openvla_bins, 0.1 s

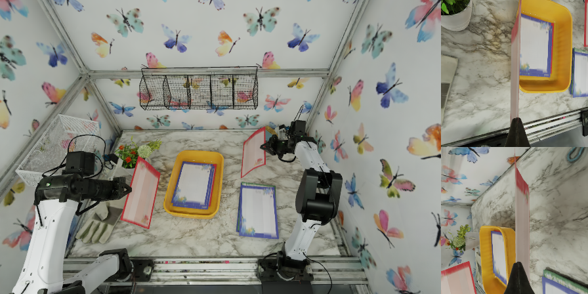R 198 0 927, -63 1 78, 64 57 51, 1. L -325 150 697, 34 21 92, 94 -17 -30, 1. Camera 901, -1 -63 -77

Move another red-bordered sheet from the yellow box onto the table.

133 128 138 128 130 125 0 128 128 128 128 128 128 0
